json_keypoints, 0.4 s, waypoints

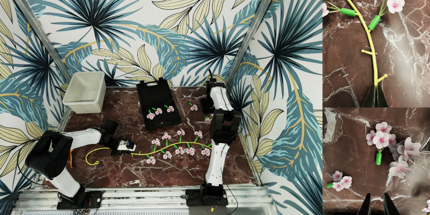R 460 -367 76, 8 -2 -100, -99 -12 -8, 20. L 230 96 14, -13 -62 -78, -97 22 -2, 4. Camera -99 -74 880, 60 -2 -80, -2 -100 1
{"right": {"points": [450.0, -365.3, 195.8, 479.5, -364.7, 77.7, 440.0, -369.6, 74.6]}, "left": {"points": [245.8, 169.7, 107.0, 218.3, 98.4, 13.6, 242.1, 92.9, 14.0]}}

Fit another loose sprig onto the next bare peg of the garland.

{"right": {"points": [459.1, -377.8, 175.3, 480.7, -380.6, 55.6, 440.3, -382.1, 55.2]}, "left": {"points": [240.2, 171.7, 95.2, 209.9, 101.7, 2.0, 229.4, 97.1, 1.3]}}
